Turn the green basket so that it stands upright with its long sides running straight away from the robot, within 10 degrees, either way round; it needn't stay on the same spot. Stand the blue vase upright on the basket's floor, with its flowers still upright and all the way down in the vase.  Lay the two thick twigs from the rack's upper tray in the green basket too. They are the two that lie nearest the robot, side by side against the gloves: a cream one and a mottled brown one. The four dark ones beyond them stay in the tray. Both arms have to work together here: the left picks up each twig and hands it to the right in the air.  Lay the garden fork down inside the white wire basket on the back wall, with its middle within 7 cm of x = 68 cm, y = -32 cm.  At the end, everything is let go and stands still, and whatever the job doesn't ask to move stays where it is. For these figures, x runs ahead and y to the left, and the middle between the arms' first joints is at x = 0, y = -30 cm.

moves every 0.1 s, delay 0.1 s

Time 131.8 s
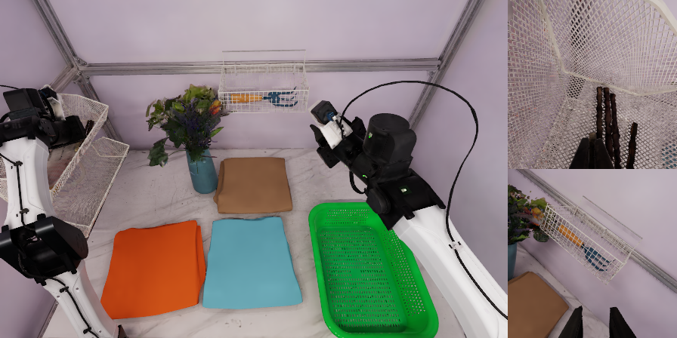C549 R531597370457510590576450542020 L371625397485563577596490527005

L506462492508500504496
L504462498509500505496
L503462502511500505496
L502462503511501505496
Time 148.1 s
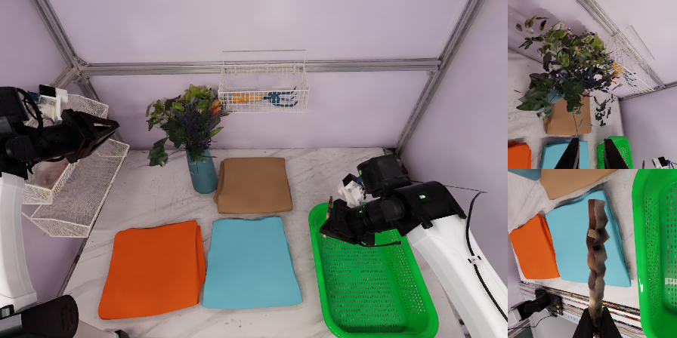C549 R536642324454584528585551488005 L420591361544543578571430498021

R537533472495494485496 L461503508501491515500
R542537470495495483496 L454502510502490517500
R534530473495495486496 L462503508501491514500
R534530473495494485496 L461505508500492515500
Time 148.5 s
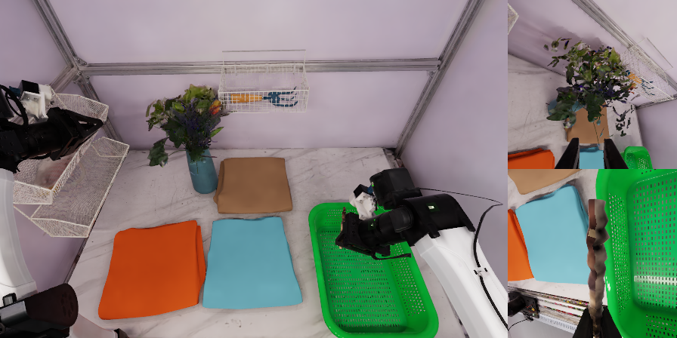C549 R546649321463589527591541490005 L410592363533546582579439502021

R536532472494494485496 L458505508500492516500
R541537470494495483496 L450505509500490518500
R533530473494495486496 L459506507499492515500
R532529473495494486496 L459507507498492515500
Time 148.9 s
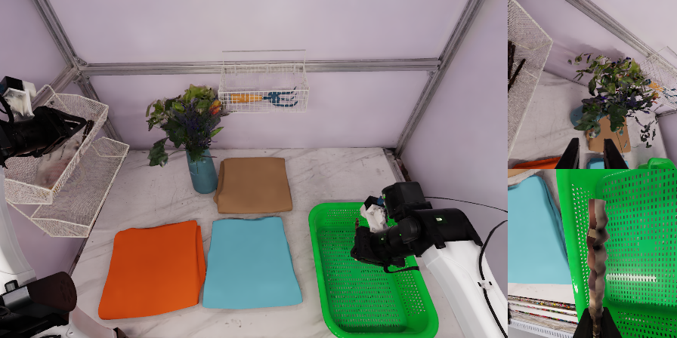C549 R555656316473593526595530491005 L399593365522549585586449507021

R534530474495494486496 L456507507498492515500
R539535471494494485496 L448508508498490517500
R530528475494494488496 L457509506498492514500
R527530475494493488496 L461512510497493513500
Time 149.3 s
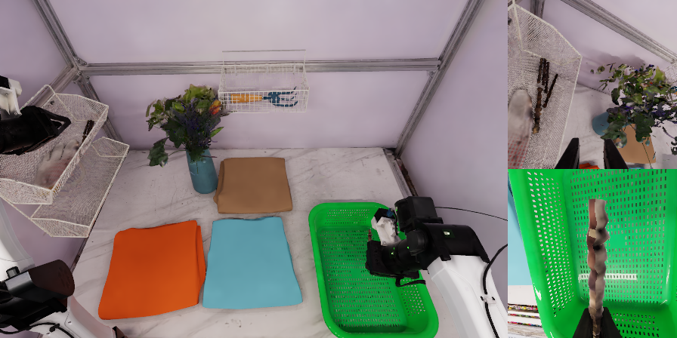C549 R565663312484595526598519492005 L388594368510551585591460513021

R526535475494493488496 L464514513497494512500
R530542472493494488496 L460515517498494513500
R523533476493495490496 L466514513498495511500
R517535479492495492496 L474513515499497508500
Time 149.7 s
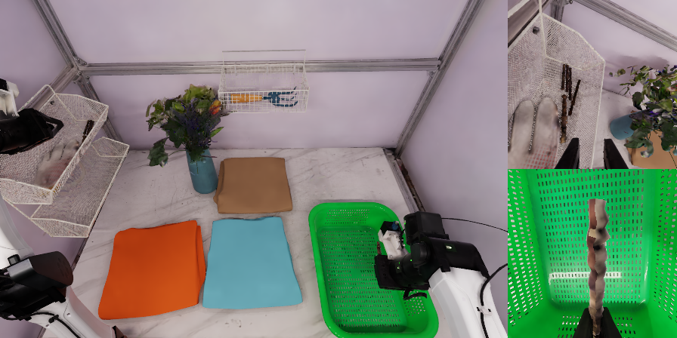C549 R573672308492597524599509495005 L381599371503554584593468517021

R513540481491495493496 L483511517500498506500
R512546478490496494496 L487510519500499505500
R509549478489497496496 L489515523499500504495
R506550481488497497496 L490520526499500503495
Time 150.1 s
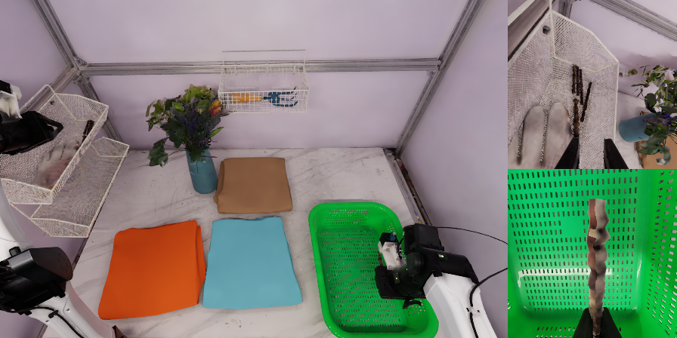C549 R577682305497598520600503498005 L377603375502556583594471517020

R503541482489497498496 L493517523499500503500
R502539483490498499496 L493517524499501502500
R501536484491498499496 L492520525499501502500
R500530482491498499496 L491518522
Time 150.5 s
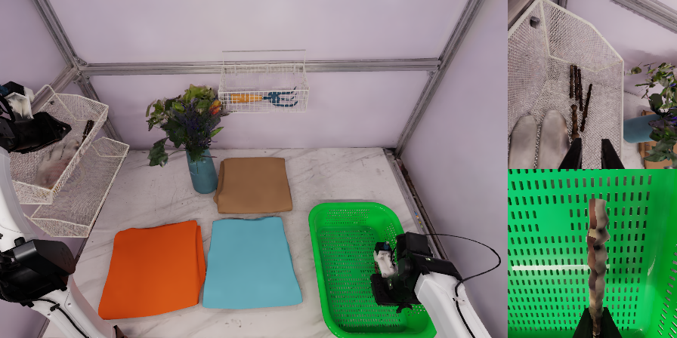C549 R578694304498599515600502498005 L377608380504558581594471515017

R499520482492498499496 L493519519498500502500
R500511483494499499496 L494517516498500502500
R499509482493499500496 L493519517497500502500
R498509478492499500496 L492516515
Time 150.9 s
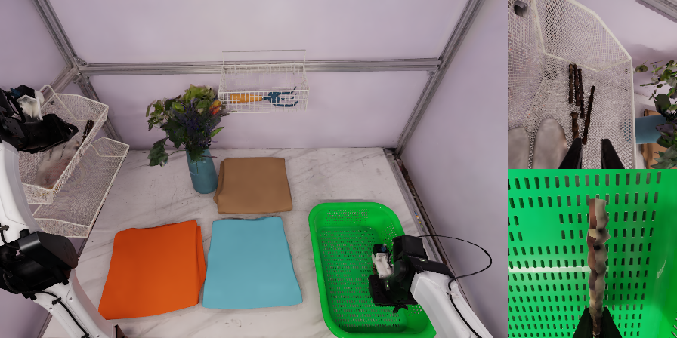C549 R579698305499599515600501498005 L377614384507560580594470514017

R498509477491499500496 L492512511498499502500
R498509476491499500496 L493511507498498502500
R498507479492499501496 L493510507498498502500
R498504484494499501496 L493513507498498502500
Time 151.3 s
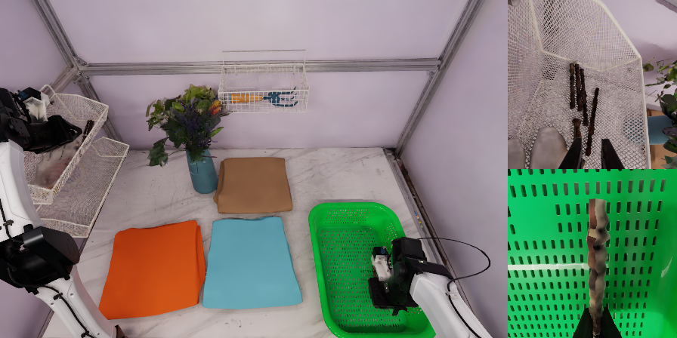C549 R578699303499599512600501498005 L376617387508561579594470514017

R499501491496499500496 L493515508497498502500
R499500496 L492518509496498502500
L492515508497498502500
L493512507498498502500
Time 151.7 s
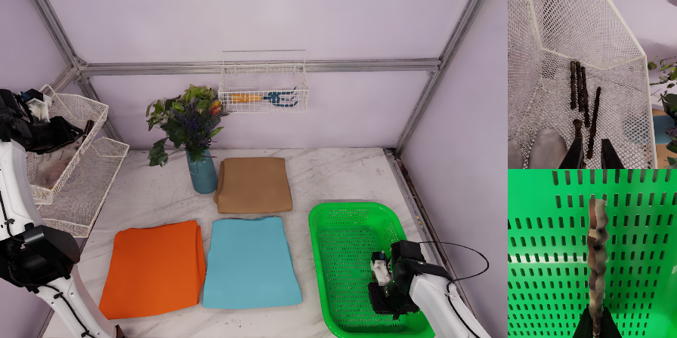C549 R578700300499600507600501499005 L376619388508563578594470515017

L494507504499498502500
L494506504499498502500
L494505504499498502500
L494505504499498502500
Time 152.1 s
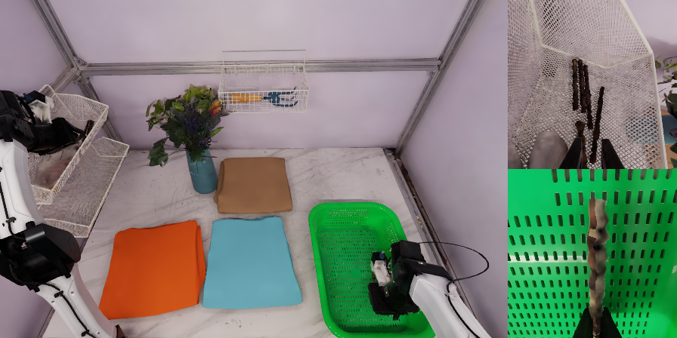C549 R578700299499600507600501499005 L376620388508563577594470515017

L495504504
L496503504
L497500503
L499498501
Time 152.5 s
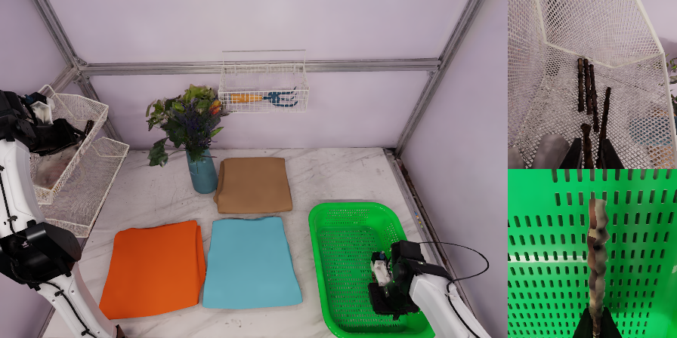C549 R578700299499600507600501499005 L375622389506565576594471517017

L500497500
L500498500
L500498500
L501498500
L501498500
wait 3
L501503499500501499500
L501506498
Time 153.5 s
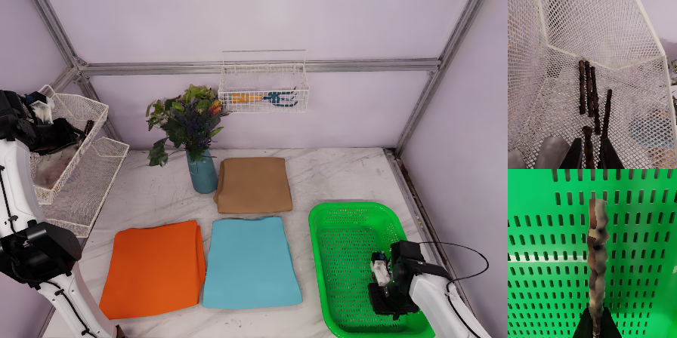C549 R578700299499600507600501499005 L375622389505564576594471517017

L502509498499502498500
L503505496499502498500
L504505494498502497500
L505508493498502496500
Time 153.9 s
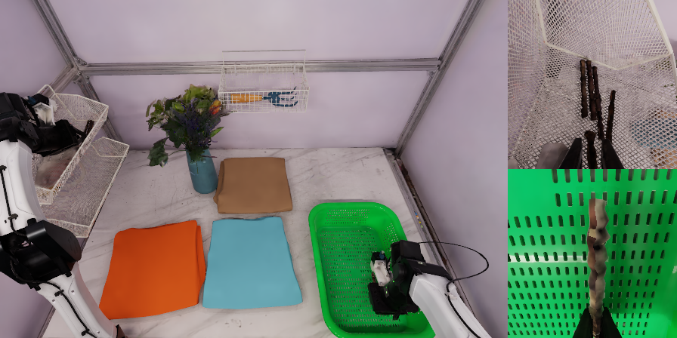C549 R578700300499600507600501499005 L374624390506564576594471516016

L506511493497503495500
L506510493497502496500
L505510493496501496500
L504510492496501496500
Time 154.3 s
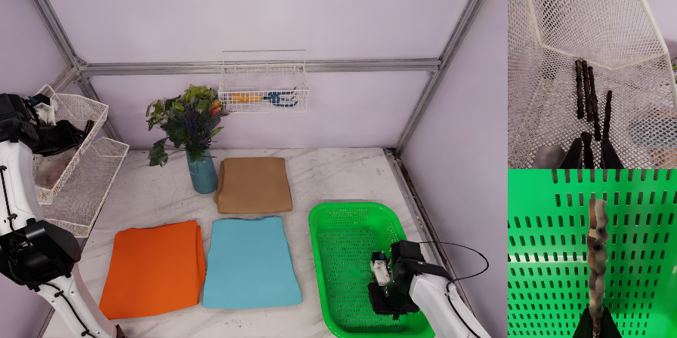C549 R578700300499600507600501499005 L375624391508563577595471514016

L504510492496501496500
L504510492496501496500
L504510492495500496500
L503509492495500496500
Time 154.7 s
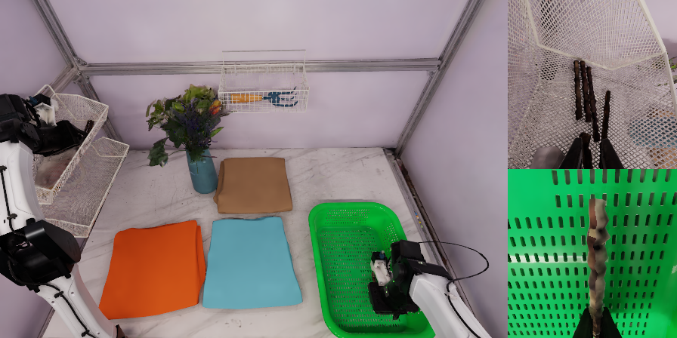C549 R578700300499600507600501499005 L375624391509563577595470513016

L502509492495500497500
L502509493495499497500
L501508494496499497500
L500508495496499498500
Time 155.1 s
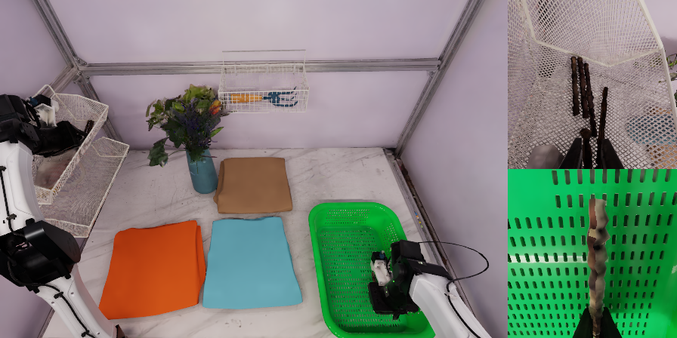C549 R578700300499600507600501499005 L376624390511563577594469512016

L498508497497499499500
L497507499498498499500
L496506500
L496505500
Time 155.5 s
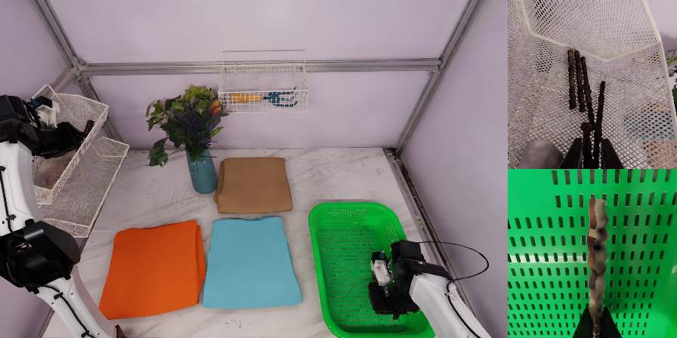C549 R578700300499600507600501499005 L377624389512564576594468512016

L496505501
L497505501
L497505501
L497505501
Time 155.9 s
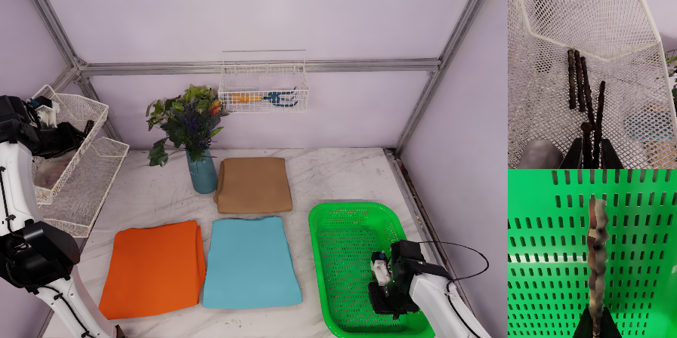C549 R578700300499600507600501499005 L377624389512564576594468512016

L497505500
L497505500
L497505500
L497505501
